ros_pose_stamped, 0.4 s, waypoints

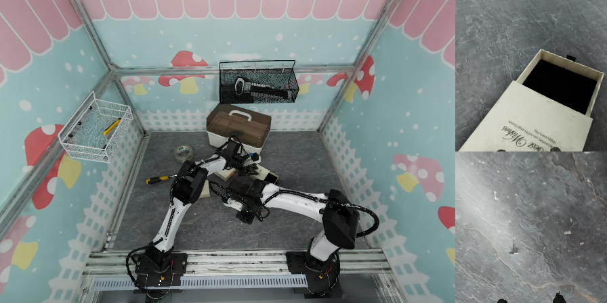R 163 -39 74, 2 8 -100, 89 -47 -2, 26. L 411 -114 50, -9 -88 -48, -99 11 -1, 26. Camera -124 46 887, 62 -1 -78, -1 -100 1
right_pose: {position: {x: 0.1634, y: -0.0392, z: 0.0738}, orientation: {x: -0.855, y: -0.516, z: -0.027, w: 0.028}}
right_gripper: {position: 0.0265}
left_pose: {position: {x: 0.4112, y: -0.1144, z: 0.0498}, orientation: {x: 0.573, y: -0.640, z: 0.346, w: 0.377}}
left_gripper: {position: 0.0257}

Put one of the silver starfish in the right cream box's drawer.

right_pose: {position: {x: 0.1510, y: -0.0261, z: 0.0699}, orientation: {x: -0.860, y: -0.511, z: 0.003, w: 0.000}}
right_gripper: {position: 0.0279}
left_pose: {position: {x: 0.4107, y: -0.1096, z: 0.0399}, orientation: {x: 0.587, y: -0.638, z: 0.332, w: 0.372}}
left_gripper: {position: 0.0266}
